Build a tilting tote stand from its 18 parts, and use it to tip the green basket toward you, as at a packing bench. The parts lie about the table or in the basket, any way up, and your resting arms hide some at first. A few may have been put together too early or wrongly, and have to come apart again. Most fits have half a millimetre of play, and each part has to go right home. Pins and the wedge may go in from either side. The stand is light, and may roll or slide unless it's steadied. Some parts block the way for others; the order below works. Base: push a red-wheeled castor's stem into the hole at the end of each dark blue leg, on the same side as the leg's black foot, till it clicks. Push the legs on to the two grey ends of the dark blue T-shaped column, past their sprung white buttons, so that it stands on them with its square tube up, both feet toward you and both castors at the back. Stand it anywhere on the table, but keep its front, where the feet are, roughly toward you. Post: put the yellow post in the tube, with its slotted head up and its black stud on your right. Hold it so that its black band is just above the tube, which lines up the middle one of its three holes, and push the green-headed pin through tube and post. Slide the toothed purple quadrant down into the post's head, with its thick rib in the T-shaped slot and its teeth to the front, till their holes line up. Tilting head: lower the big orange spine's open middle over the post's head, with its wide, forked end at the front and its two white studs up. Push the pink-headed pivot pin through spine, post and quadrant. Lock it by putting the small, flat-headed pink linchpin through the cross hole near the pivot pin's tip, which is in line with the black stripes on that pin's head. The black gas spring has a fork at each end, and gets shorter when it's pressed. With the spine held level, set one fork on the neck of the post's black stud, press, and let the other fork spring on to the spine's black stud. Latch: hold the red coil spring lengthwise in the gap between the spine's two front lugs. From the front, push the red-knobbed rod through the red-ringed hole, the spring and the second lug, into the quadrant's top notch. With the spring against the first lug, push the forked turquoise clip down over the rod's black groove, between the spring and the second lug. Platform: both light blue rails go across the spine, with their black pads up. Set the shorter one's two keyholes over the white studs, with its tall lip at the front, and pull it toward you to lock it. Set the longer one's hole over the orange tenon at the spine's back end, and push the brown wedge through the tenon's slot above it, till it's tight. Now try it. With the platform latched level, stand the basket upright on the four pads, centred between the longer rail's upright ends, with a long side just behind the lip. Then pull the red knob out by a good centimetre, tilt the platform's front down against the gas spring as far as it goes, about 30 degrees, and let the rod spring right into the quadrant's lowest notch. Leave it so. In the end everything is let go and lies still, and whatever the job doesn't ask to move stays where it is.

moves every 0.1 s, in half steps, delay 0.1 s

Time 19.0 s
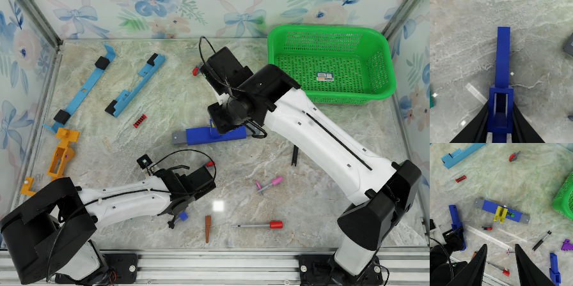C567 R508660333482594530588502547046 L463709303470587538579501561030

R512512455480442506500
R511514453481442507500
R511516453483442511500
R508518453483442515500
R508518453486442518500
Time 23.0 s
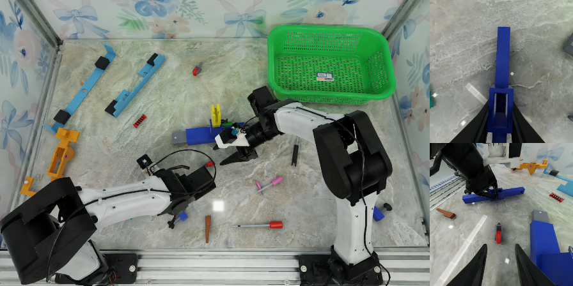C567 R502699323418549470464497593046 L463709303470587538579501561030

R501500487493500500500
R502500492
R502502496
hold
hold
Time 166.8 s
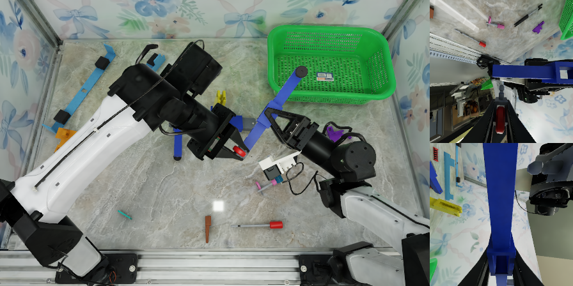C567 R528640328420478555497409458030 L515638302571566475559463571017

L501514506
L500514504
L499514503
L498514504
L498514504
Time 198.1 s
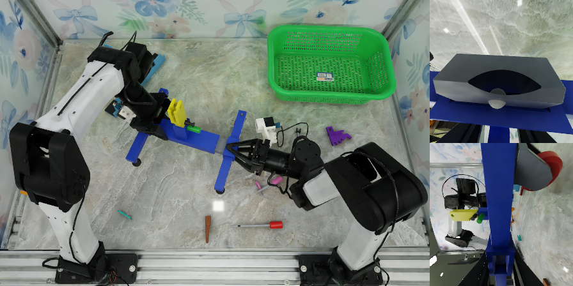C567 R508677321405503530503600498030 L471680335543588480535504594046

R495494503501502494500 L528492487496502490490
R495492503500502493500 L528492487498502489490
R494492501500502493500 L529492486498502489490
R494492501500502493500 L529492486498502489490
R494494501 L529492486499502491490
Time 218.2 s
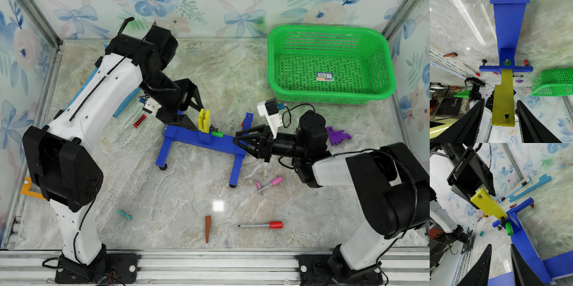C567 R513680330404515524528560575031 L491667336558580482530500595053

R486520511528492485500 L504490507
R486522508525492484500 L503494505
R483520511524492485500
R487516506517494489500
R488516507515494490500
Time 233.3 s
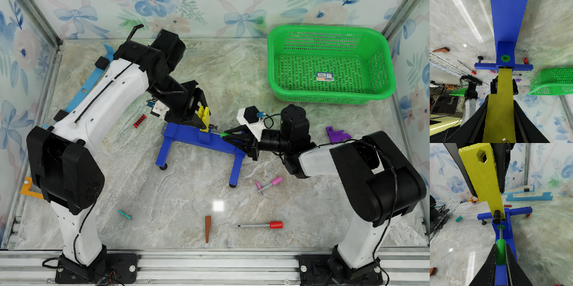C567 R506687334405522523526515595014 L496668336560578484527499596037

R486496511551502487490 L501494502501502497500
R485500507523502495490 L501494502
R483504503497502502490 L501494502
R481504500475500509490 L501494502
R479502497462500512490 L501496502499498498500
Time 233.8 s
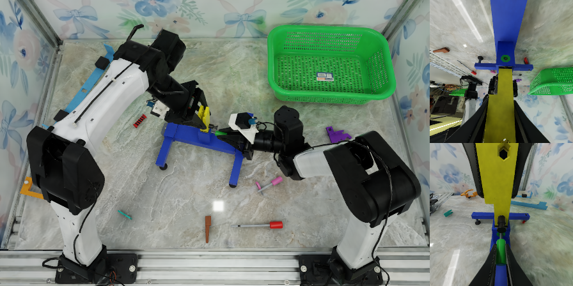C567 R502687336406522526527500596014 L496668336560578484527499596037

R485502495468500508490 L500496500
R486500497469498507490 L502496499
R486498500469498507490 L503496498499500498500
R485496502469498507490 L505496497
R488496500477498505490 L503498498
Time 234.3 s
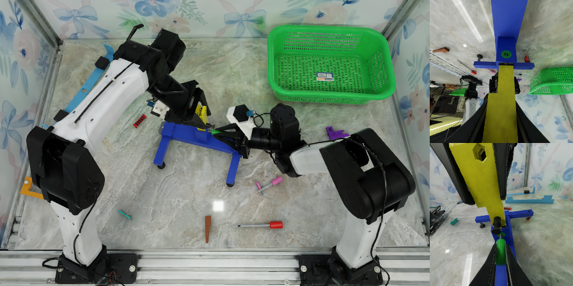C567 R500686336405522523527519594014 L496668336561578484527499596037

R492496498486498504490
R496498498490498504490 L498500501
R500500500494498501490 L495500503501498502500
L495502503
R502502499 L494502501
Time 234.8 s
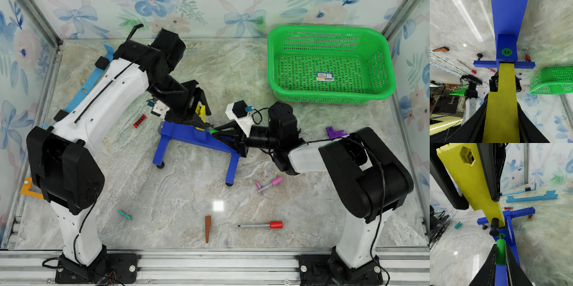C567 R500686337405522522527525593014 L496668336561578484527499596037

L496502500
L496502500
L497502499
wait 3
R500500496
R500500496
R500500496
R500500496
R500500496
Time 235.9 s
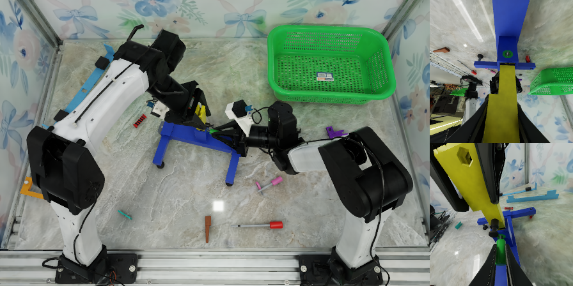C567 R499686337405522521527525593014 L496668336560578484527499596037

R500500496
R501502497
R496496498513500494490 L503496498
R493492500528500492490 L505496497500502500500
R494490506542500488490 L505494497
R496486512550502485490 L503494498
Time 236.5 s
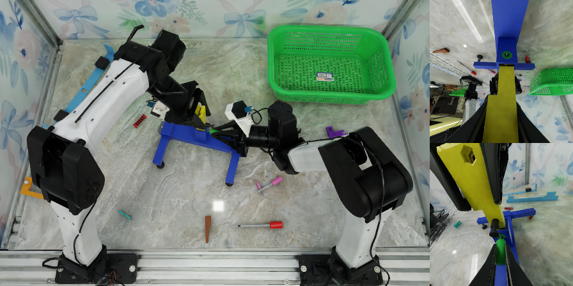C567 R499686337405522521526520594014 L496669336560578484527499596037

R496492512553504486490 L502492499
R496496512554506485490 L501492502499502498500
R496502505526506493490 L501492502
R494508499498506501490 L500492500500500496500
R493508493478506507490 L503496498
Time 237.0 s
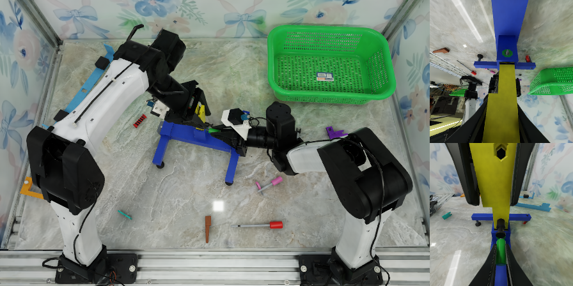C567 R499686338406522525525499597014 L496668336560578484527498596037

R489506490466506510490 L507496496
R491502494464504511490 L508496495
R492496498464502511490 L505496497499502498500
R491494501469500507490 L503496498
R494494501480500506490 L503496498
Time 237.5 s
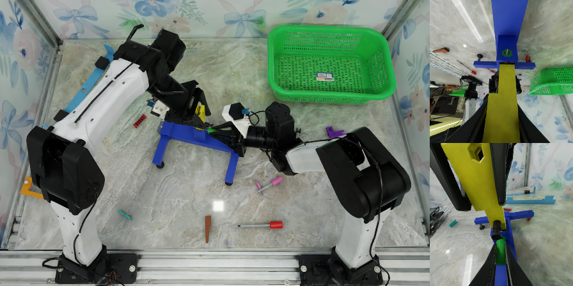C567 R498686337405522523527520594014 L496668336560578484527499596037

R494496501490500504490 L503496498
R498496501 L500498500
R498498501498500501490 L497498502500498500500
R501500502 L495500503
L495500503
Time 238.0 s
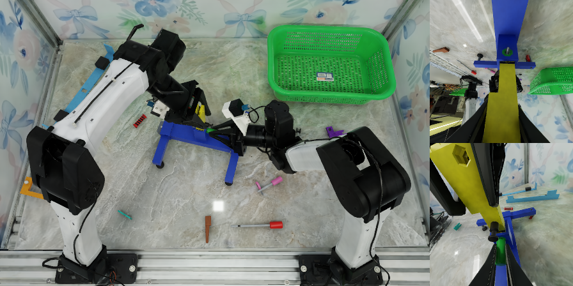C567 R498686337405523522527525593014 L496668336561578484527499596037

L497500502
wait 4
R500500500500500500509
hold
hold
hold
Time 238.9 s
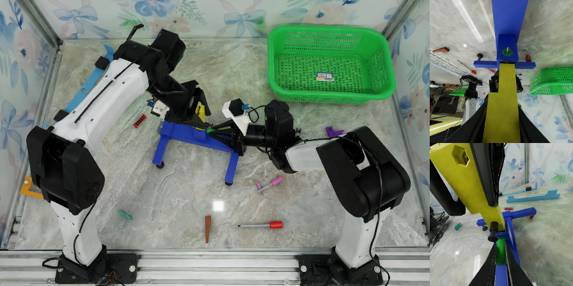C567 R498686337405522521527526593015 L496668336561578484527499596037

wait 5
R497496499514498496500 L502500499
R494490499528498492500 L504500495499502503500
R497486507543498490500 L507500496
R499482513551500487500 L505498497500502500500
R499490513554502488500 L502498499
R500496512554504488500 L501496502499502498500
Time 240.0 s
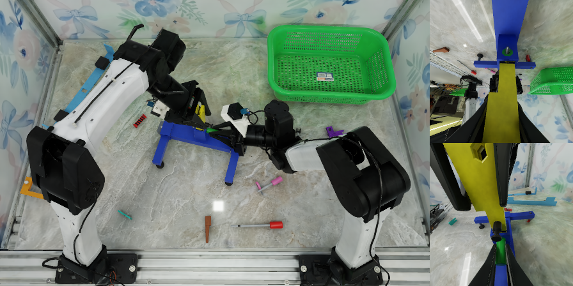C567 R498686338405523522525510596015 L496668336560578484527499596037

R500504504525506494500
R500512496497506502500 L500498500498500497500
R496510490474506507500 L503496498
R492508484461504510500 L507498496
R490500485456502509500 L507498496
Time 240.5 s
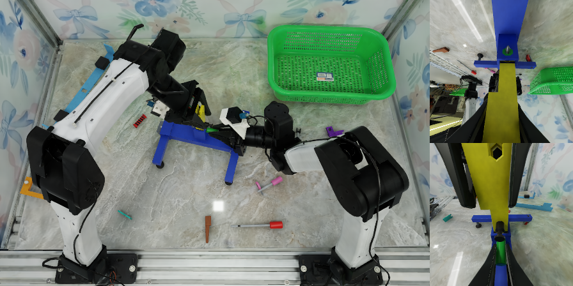C567 R497686338405521524525504597015 L496668336561578484527499596037

R490492485456500509500 L505498497500500500500
R490484492456498509500 L503498498
R492478498456496509500 L503498498
R496480505483496503500 L502498499
R499482510511498498500 L501498502
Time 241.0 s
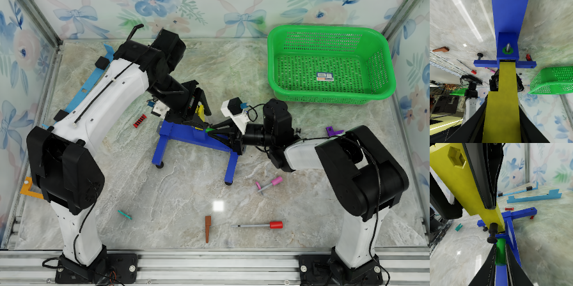C567 R497686338405523520526529592015 L496668336561578484527499596037

R502490511530500495500 L499498503500502500500
R504498510541502493500
R502506503544504491500 L498500501499500498500
R501514497547506492500 L498502501
R497512492549506488500 L500504500
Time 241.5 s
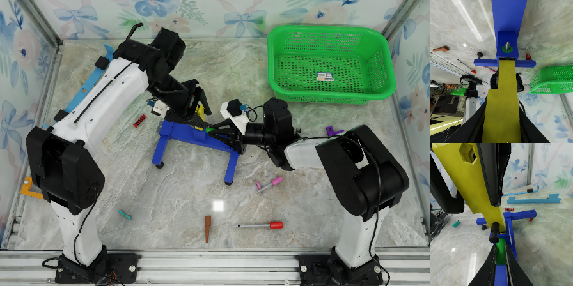C567 R497686338405522520524517595015 L496667336561578484527498596037

R494510487549506488500 L503504498
R493500488524504492500 L503506498
R491492489500502496500 L502506499498498501500
R491484494479500501500 L502506499
R492480498473498503500 L502506499499500503500
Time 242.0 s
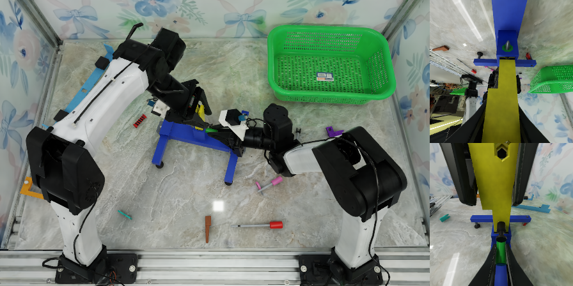C567 R497686338406521526526499596015 L496667336561577484527498596037

R493478500474498504500 L502506499
R496484498473498505500 L500506500
R498492497469500507500 L498506501
R501496497468502508500 L495506503500498500500
R501496497476500508500 L495506503
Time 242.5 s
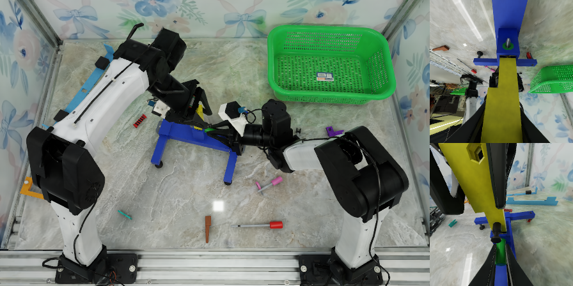C567 R496686338405523522526517595015 L497667336561577484528498596037

R499496498484500505500 L497504502
R499498498490500504500 L495502503
R502498499 L492502505499498503500
R503500501 L492504505
R504500500 L492504503
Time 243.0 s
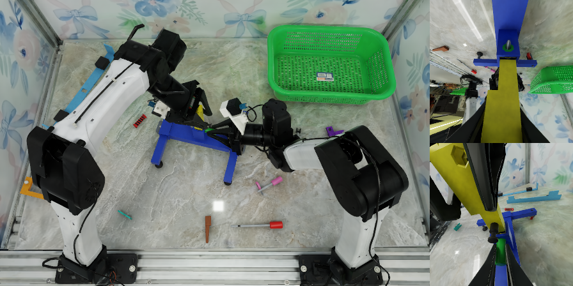C567 R496686338405523521526525593015 L497668336561577484528499596037

R501500497 L492504503
L492504503
L492504503
L494504501
L494504501
L494504501
L496502500
hold
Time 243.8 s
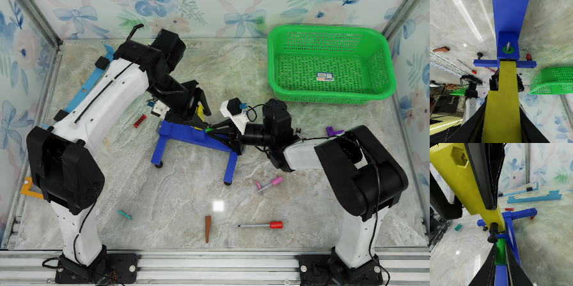C567 R496686338405522520526526593015 L496668336561578484527499596037

hold
hold
R502502499500500500514
R502500499500500500512
R502504499499502498507
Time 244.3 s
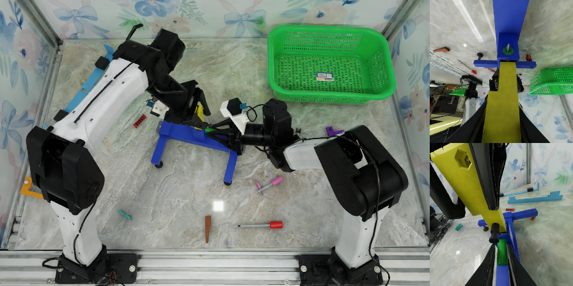C567 R496685337404521519524526594023 L496668336561578484527499596037

R504508502
R504508502498504497500
R505508504498504497500
R504508502498504497500 L500500500501500502510
R502508503498504497500 L500500500501500502510
R502506503 L501500502501500502505
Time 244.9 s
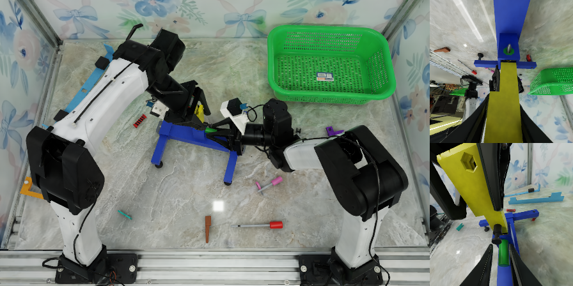C567 R496686337404521519524526593027 L495668336560578483527500596046

R502504503 L504500502
L504498502
L505498504
L503498505
L503498505
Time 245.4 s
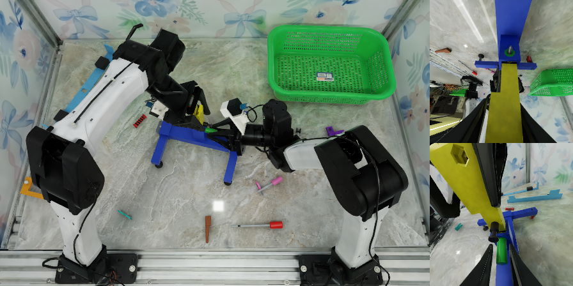C567 R496686337405522520526527593027 L495668336559579484527500596046

hold
hold
hold
R525482494
R549464491
R570460492505506492504
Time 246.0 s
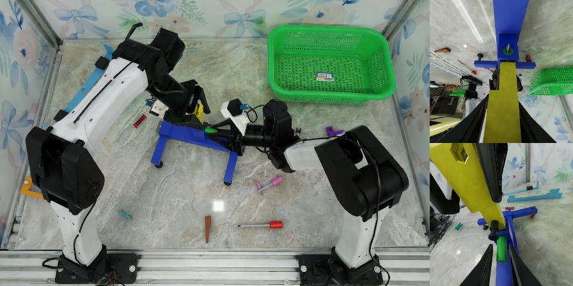C567 R499687337405524521527528592027 L495668336560579484527499596046

R575458496515510486500
R570482494517514475509
R571508496517518466507
R574526501516520457510
R579530505516520454506
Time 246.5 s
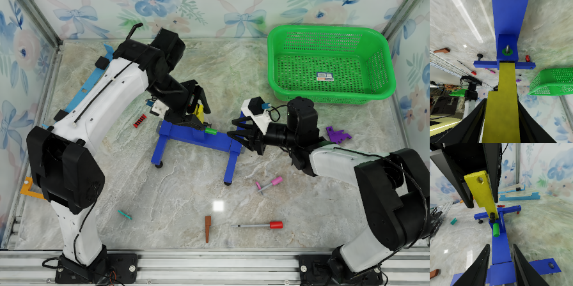C567 R514681337412533534540513591040 L495668336560579484527499596046

R580530507516518450509
R581532506515516448507
R582532503512512448510
R582530503511510446506
R582526503508508445509
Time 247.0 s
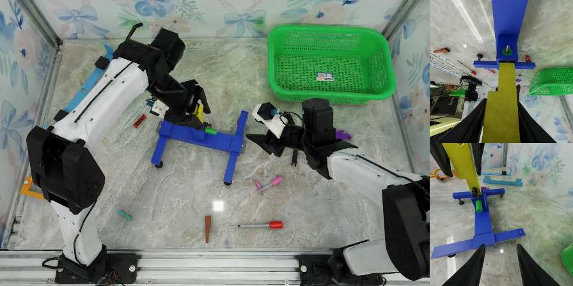C567 R527684339427550546549492587053 L495668336560579484527499596046

R579520505507506444506
R579512510507502444509
R579508510506500445506
R580508507503496444509
R580508504500494443506
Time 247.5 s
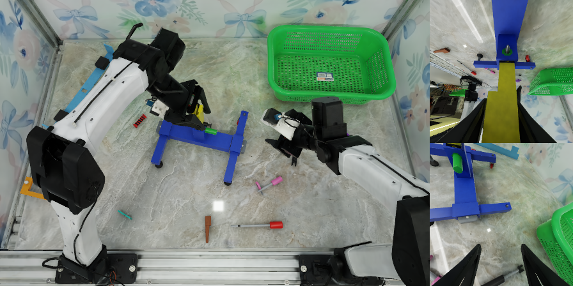C567 R542689340449570550546473585067 L495668336560579484527499596046

R578508503498490444509
R579508502494490445506
R578510501489488445509
R577516499487486445506
R578522496483484447508
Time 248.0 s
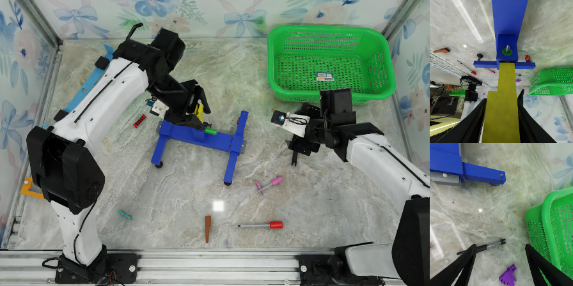C567 R558690342475584548528459587083 L495668336560579484527499596046

R578524493479482447505
R577520494478482450500
R575516496476480451500
R573514492473478453500
R573514492471476454500
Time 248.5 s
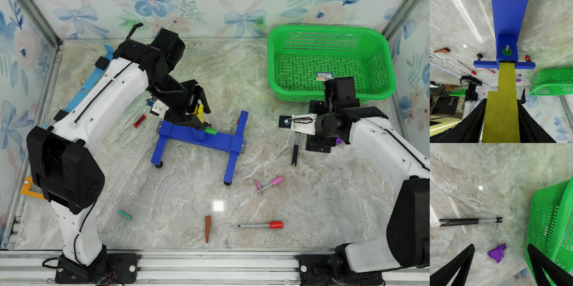C567 R570693343495592538509462592087 L495668336560579484527499596046

R553512490477482467500
R548510486476484470500
R545510486476484473500
R545508493477484474500
R535506492483488480500
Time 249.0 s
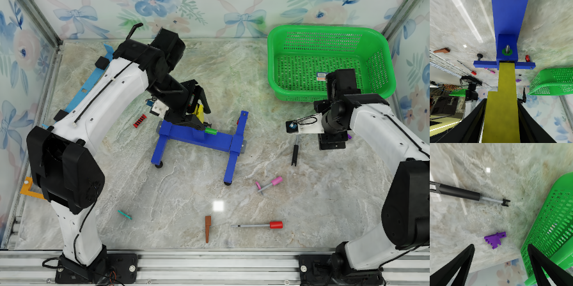C567 R579695343510596528492473596087 L495668336560579484527499596046

R531506490482490483500
R527504490483492485500
R526504493483492485500
R526506493483492487500
R525504491483492487500
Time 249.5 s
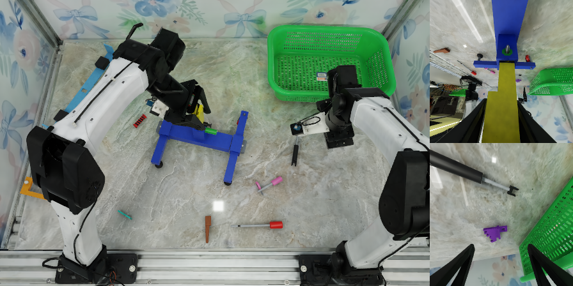C567 R584695343518596523484480597087 L495668336560579484527499596046

R528504492483492487500
R522504491486494490500
R515504490489496493500
R510504489490498495500
R506504491491500496500
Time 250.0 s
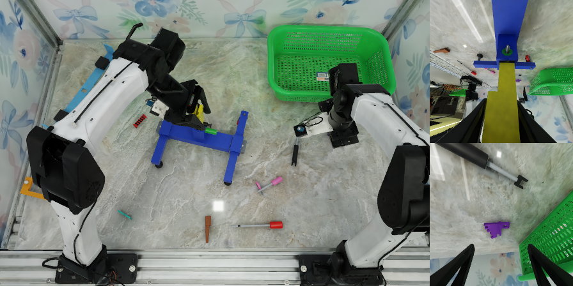C567 R587696343522596519479485597087 L495668336560579484527499596046

R506504491492500498500
R505502492492500498500
R505502492493500500500
R504500495
R502502496
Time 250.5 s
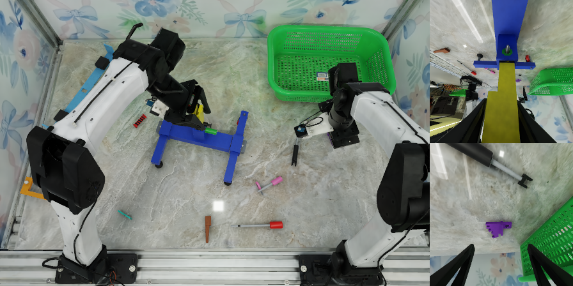C567 R588696343523596517479488597087 L495668336560579484527499596046

hold
hold
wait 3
R502520503
R507538503502498499500
R508546505
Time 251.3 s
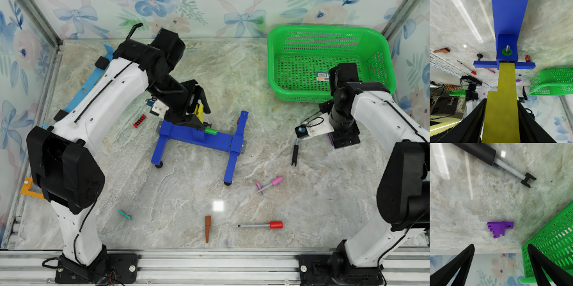C567 R588697342523596515479490597087 L495668336560579484527499596046

R507550500
R508542505
R508536505
R507532503
R504524500
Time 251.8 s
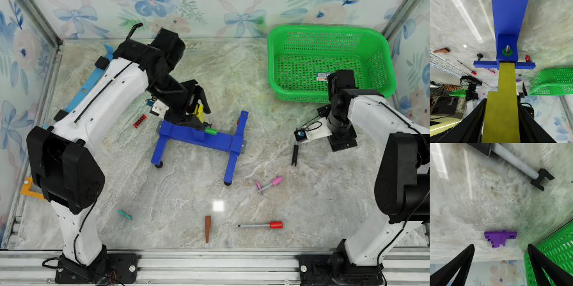C567 R590705343523596516478490597087 L495668336560579484527499596046

R504522500
R504522500
R505528497
R504530495
R504524495
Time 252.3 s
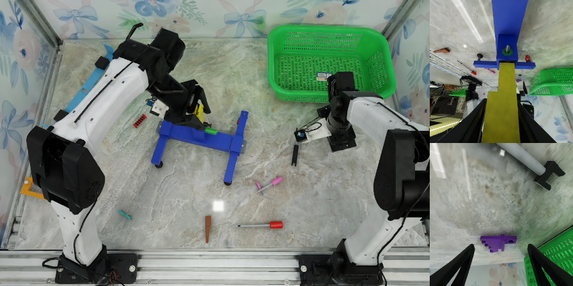C567 R591708344523596516478489597087 L495668336560579484527499596046

R502516496
R501512494
R500510493
R500512493
R500508493
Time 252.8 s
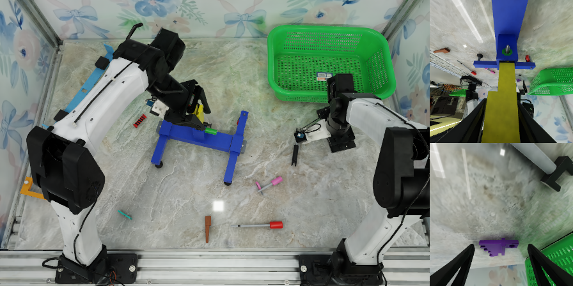C567 R591709344523596516478489597087 L495668336560579484527499596046

R501504497
hold
hold
hold
R500502500501500502460
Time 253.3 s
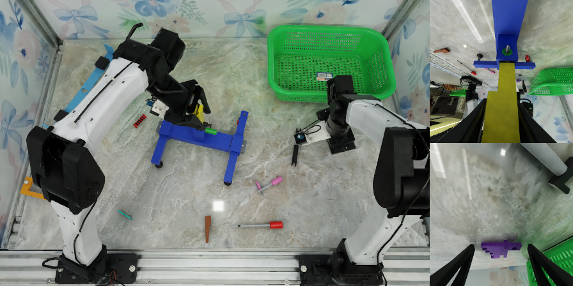C567 R591710344523596516478489597087 L495668336560579484527499596046

R500500500501500502460
R498500501501500502460
R497498499500500500460
R497498499500500500460
R497498499500500500460
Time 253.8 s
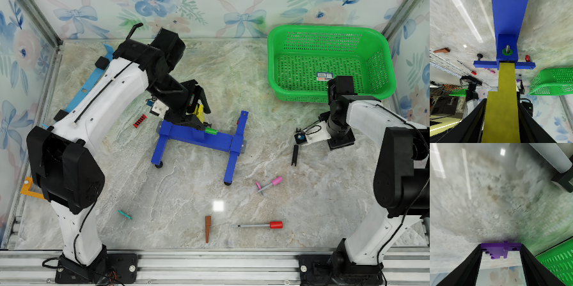C567 R591710344523596516478489597060 L495668336560579484527499596046

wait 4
R500468496 L489474502
R500438493 L479450504
R495428465 L472428504503498498500
R492424449 L464424499505498497500
R490440443 L466442491502498499500
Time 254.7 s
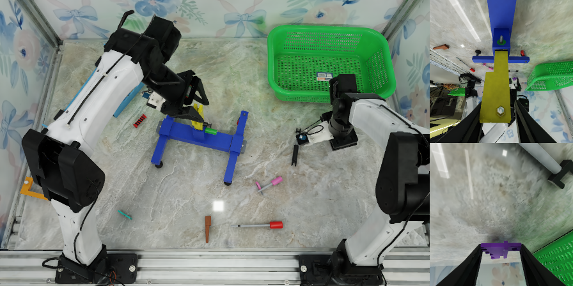C567 R591704341523596516478490597060 L494660339561578488525495597046

R487470423 L470434486507498496500
R484490418 L473424486512498493500
R484498411 L470410486517496489500
R486492414 L460402480522494486500
R488488420 L453406473525494484500
